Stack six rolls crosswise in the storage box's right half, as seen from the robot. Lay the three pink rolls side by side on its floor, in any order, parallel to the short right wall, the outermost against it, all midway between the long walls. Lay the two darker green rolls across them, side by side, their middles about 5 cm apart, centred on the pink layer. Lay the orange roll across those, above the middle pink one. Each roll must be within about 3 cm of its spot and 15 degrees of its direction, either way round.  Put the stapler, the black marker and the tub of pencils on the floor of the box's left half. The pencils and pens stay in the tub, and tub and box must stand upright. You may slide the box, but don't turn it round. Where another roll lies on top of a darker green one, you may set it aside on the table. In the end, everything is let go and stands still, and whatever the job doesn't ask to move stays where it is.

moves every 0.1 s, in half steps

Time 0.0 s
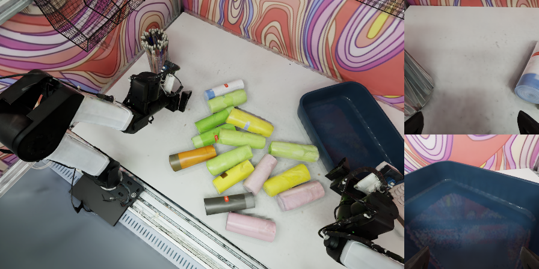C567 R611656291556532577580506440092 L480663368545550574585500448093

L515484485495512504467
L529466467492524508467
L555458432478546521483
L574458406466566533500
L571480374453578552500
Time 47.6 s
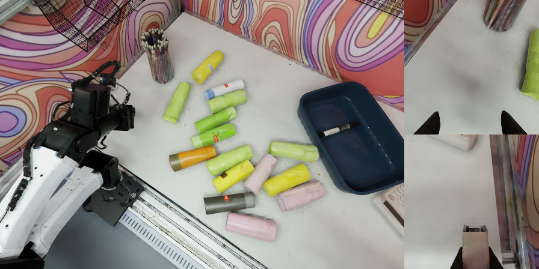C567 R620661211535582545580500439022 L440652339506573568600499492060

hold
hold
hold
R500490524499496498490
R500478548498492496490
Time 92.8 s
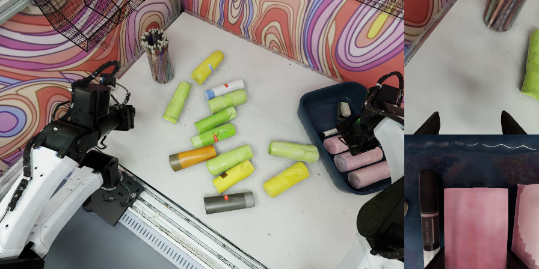C567 R619673317529595512528503404058 L440652339506573568600499492060

R517504490497502493500
R516504491497502493500
R513506490498502495500
R509506491
R506504493
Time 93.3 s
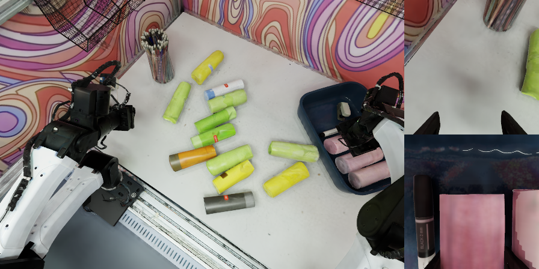C567 R621674317532594511527502404058 L440652339506573568600499492060

R505500496
hold
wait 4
R496476500
R494454501
R488412497
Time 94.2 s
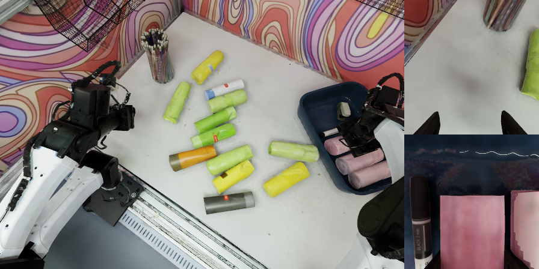C567 R621673316532594509527500404058 L440652339506573568600499492060

R483374497
R469360499502486499500
R455366498502474499500
R431406502498448501500
R408442515494424501500
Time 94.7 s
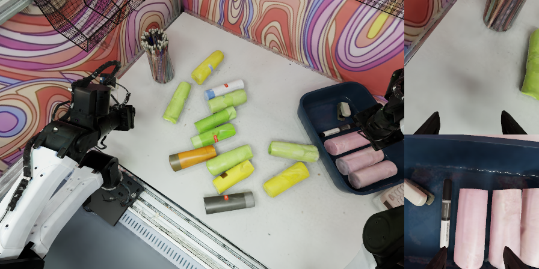C567 R618650315534593514539500408058 L440652339506573568600499492060

R388476519491408504500
R378496521489400505500
R378502521490400507500
R382498524492400506500
R382492524495400504500
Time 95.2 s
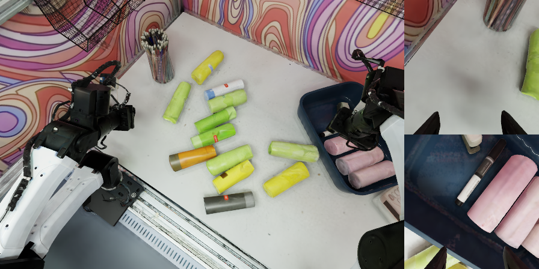C567 R598650315522596519582492444058 L440652339506573568600499492060

R381490522495398504500
R379490519495398504500
R380490521495398504500
R379492514495400502500
R378492511493400503500
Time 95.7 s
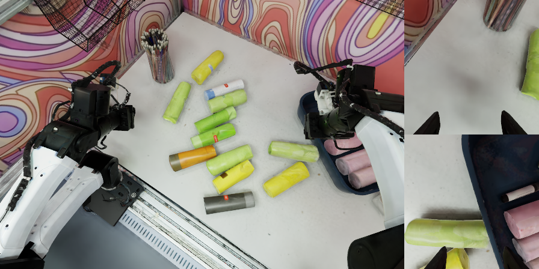C567 R580650317511597523599488501058 L440652339506573568600499492060

R375492505493400503500
R376488503495400502500
R377486504496400502500
R378482506496400502500
R376480507498400501500
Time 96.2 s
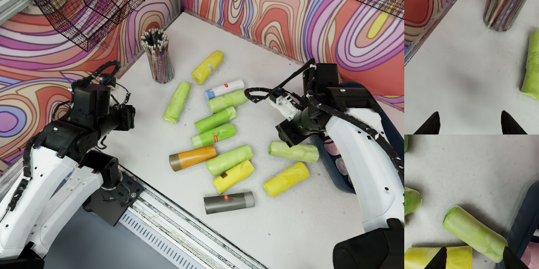C567 R560649317502598521581486557058 L440652339506573568600499492060

R377484509498400501500
R377496504494400501500
R378504502491400500500
R377514500491400500500
R377516494490398498500
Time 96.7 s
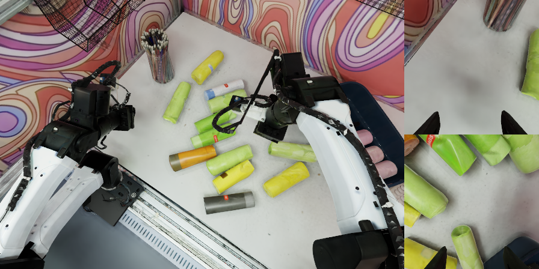C567 R541645320496597522534480592058 L440652339506573568600499492060

R377514494491400500500
R378512495493402499500
R384518499494412501500
R388526499495420502500
R407544502495442504500
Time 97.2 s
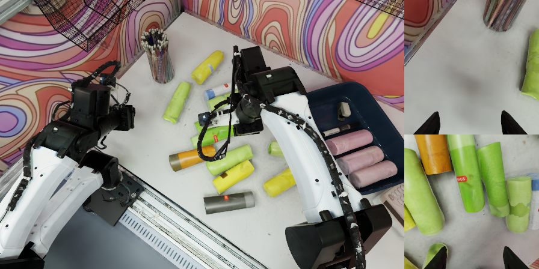C567 R523644323491597521481477596058 L440652339506573568600499492060

R423558504494460507500
R445562498490476507500
R459564492486486508500
R466554487486492508500
R467542484486494508500
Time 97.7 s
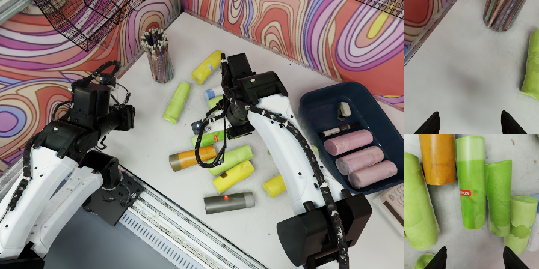C567 R519650323491598519471480593058 L440652339506573568600499492060

R466532489489494509500
R465528489491494510500
R465528489491494510500
R466528489489494509500
R469524490491494509500
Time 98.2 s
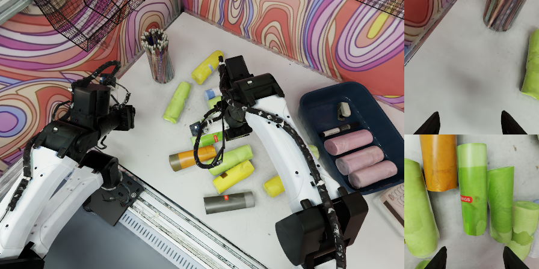C567 R517653323488598516470481593058 L440652339506573568600499492060

R480516494494496505500
R488500499
R496490502
R499490503
R501492502
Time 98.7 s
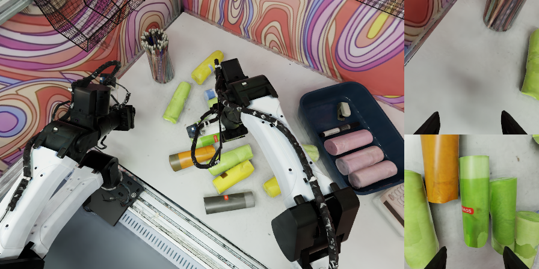C567 R514655322486598514469482593058 L440652339506573568600499492060

R503494501
R503494501
R503496501
R502496499
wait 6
R495516509504498500500
R487532521510496502500
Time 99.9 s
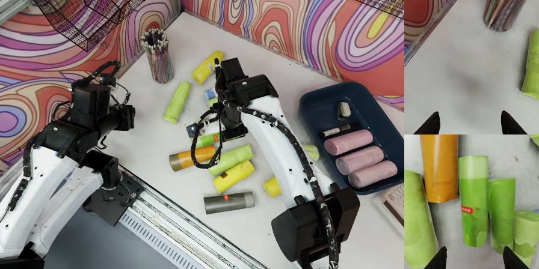C567 R514655322486598514469482593058 L440652339506573568600499492060

R481558522508494503500
R476572520507492501500
R478572519505494502500
R482576514
R488576512500498500500
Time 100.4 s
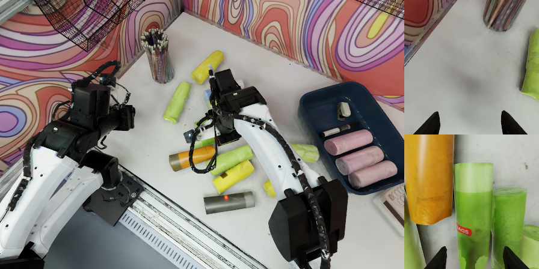C567 R511665324485598516466480592058 L440652339506573568600499492060

R491574509
R492564506496498500500
R496556500
R497542499
R497530499
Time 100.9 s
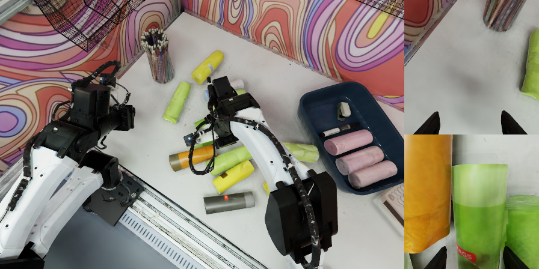C567 R511672324485598515465481592058 L440652339506573568600499492060

R498526501
R497526499
R497526499
R497526499
R498524496
